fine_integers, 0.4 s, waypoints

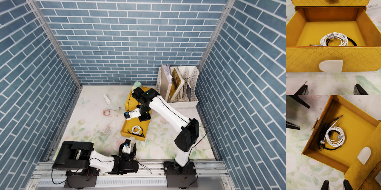R 251 -55 208, 0 19 -98, 96 26 5, 19. L 144 15 48, 89 -24 -38, -26 -96 -1, 58. Camera -117 -51 891, 64 -2 -77, -1 -100 2
25140,-5515,20830,-18258,-23994,-2323,1871,14436,1527,4841,24753,-3432,16655,5761

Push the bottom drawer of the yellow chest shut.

27100,-6494,25034,-21657,-19398,-4721,1527,14531,1549,4844,24715,-3333,16647,5824
